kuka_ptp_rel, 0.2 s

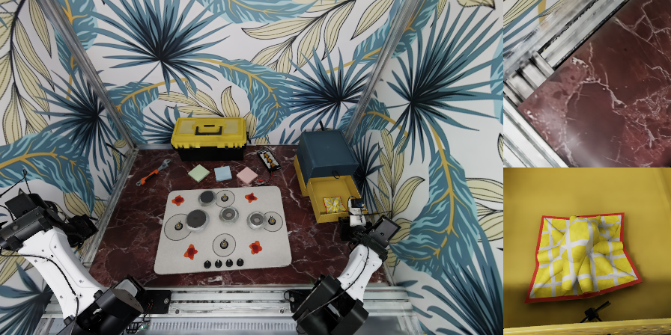R joints -48 55 30 -25 -39 -36, 245 -420 126, 79 4 -61, 4 -100 0, 29. L joints 49 58 70 -80 1 1, 135 448 228, 25 27 -93, 73 -69 -1, 76. Camera -113 -64 888, 62 -1 -78, -1 -100 1

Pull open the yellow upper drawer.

R: PTP_REL {A1 -0.43, A2 -0.03, A3 -0.12, A4 0.33, A5 -0.07, A6 -0.01}
R: GRIP(22.3)
L: GRIP(75.9)
